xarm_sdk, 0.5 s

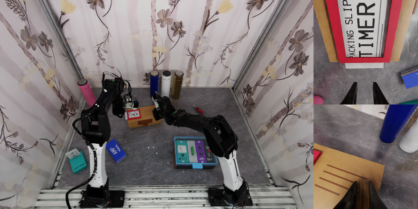R 473 46 88, 67 38 -64, 50 -87 0, 19. L 432 264 99, -2 0 -100, -98 -20 2, 25. Camera -116 62 882, 62 -2 -78, -1 -100 1
right.set_servo_cartesian([472.6, 46.4, 88.2, 179.9, -50.1, 30.1])
right.set_gripper_position(164)
left.set_servo_cartesian([432.0, 264.5, 99.2, 178.8, 0.3, -78.6])
left.set_gripper_position(214)

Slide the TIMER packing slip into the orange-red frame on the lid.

right.set_servo_cartesian([469.9, 45.6, 83.6, 180.3, -48.7, 30.3])
left.set_servo_cartesian([432.4, 264.4, 105.0, 179.8, 0.1, -78.4])
left.set_gripper_position(202)
